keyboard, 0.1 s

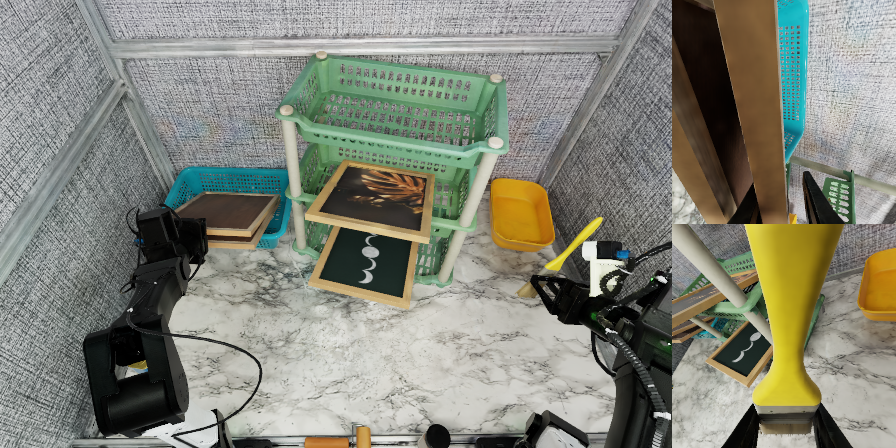R 380 615 370, -39 42 82, 87 45 18, 37. L -325 703 578, 5 47 88, 4 -88 47, 26. Camera 893, -1 77 64, 100 1 0

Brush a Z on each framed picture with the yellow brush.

R> x37 L> s3 x1
